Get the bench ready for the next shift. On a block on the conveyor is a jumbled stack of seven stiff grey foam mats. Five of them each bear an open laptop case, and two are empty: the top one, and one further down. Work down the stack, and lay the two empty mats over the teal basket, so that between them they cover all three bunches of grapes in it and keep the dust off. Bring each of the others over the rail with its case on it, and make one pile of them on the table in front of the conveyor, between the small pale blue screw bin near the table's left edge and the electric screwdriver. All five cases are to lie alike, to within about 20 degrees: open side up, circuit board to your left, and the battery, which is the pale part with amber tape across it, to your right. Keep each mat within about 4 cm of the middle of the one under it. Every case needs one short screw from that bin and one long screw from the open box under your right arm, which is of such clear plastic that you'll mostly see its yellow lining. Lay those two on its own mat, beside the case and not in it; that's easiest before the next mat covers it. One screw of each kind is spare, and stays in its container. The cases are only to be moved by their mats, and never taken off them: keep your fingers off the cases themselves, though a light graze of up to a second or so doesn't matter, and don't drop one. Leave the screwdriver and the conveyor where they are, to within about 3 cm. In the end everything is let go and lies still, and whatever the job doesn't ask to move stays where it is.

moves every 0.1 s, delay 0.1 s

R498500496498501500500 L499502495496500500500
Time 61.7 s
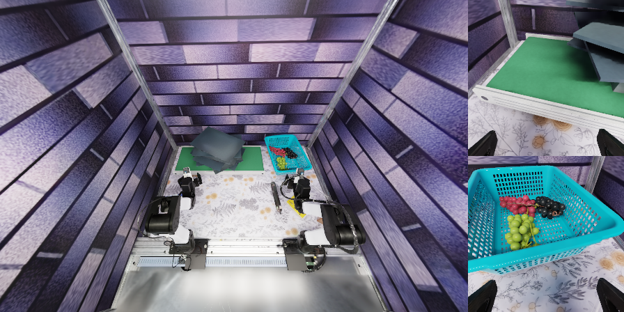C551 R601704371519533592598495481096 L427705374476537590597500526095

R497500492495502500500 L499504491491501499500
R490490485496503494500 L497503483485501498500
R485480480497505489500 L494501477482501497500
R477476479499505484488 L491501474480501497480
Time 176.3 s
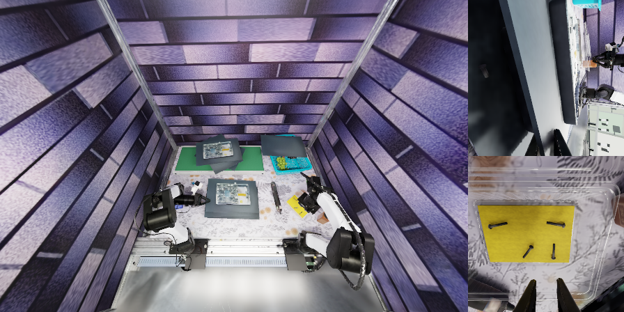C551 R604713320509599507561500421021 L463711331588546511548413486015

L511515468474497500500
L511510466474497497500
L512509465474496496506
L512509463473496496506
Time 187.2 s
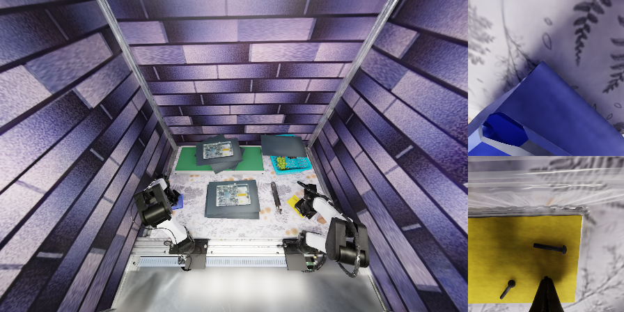C551 R605730318510599508558500419002 L405728330503599489556508582005

R494466492497500501499 L502464497497500498496
R495453499500499501499 L499450504
R496450500500500500499 L498443507502500501496
R495467494 L500455503
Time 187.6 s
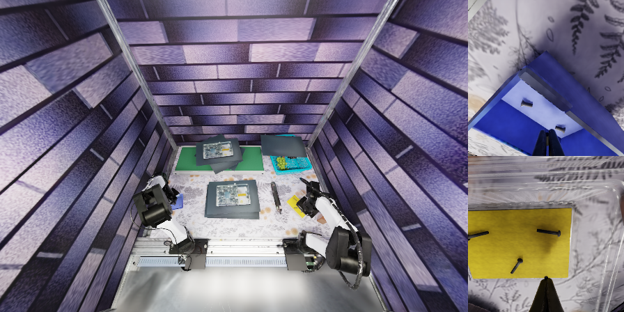C551 R605719318510599509558502419002 L404721331505599486557509582005

R495484491496500501499 L503471497
R496496489495500501499 L505485494
R497498493497500501499 L504489496
R498497497 L502489499
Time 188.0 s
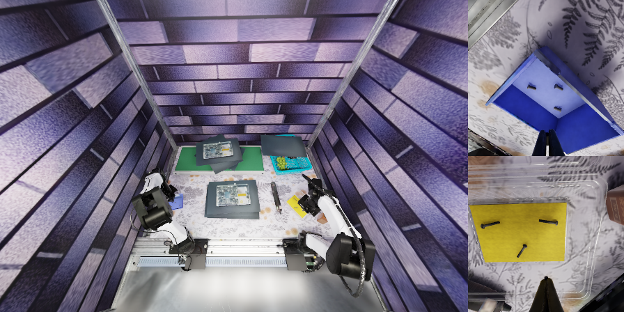C551 R604714317510599507558500419002 L404714331505599486557509582005

R498497499 L502489500
R499497500 L501490501
R499497502 L500491503
R499497502 L499495502
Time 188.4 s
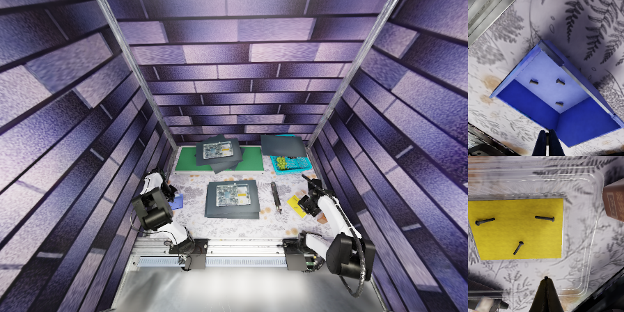C551 R604714316509599506558499419002 L404713330505599486557509582005

R500498502 L500498502
L500501501
hold
hold
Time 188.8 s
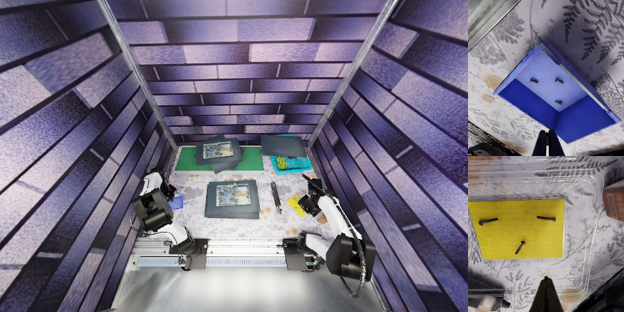C551 R604713316509599507558500419002 L404712331504599486557509582005

R495497499499502500499 L505497501
R491493497498503500499 L509493500499499499496
R478490500499506500499 L521489505501497498496
R469489502499509500499 L530487510503496497496
R462491503500509500499 L538489513504495497496
